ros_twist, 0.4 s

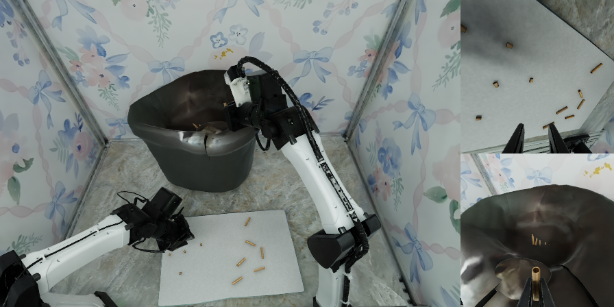R 437 -46 427, 71 55 -44, 56 -82 -11, 6. L 214 95 102, 16 -39 -91, 45 -79 42, 25. Camera -115 -73 876, 66 3 -75, 0 -100 -4

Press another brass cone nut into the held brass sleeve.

right_twist: {linear: {x: 0.121, y: 0.034, z: -0.070}, angular: {x: -0.08, y: -0.12, z: -0.13}}
right_gripper: {position: 0.000}
left_twist: {linear: {x: 0.011, y: 0.030, z: -0.062}, angular: {x: 0.37, y: 0.20, z: 0.21}}
left_gripper: {position: 0.025}
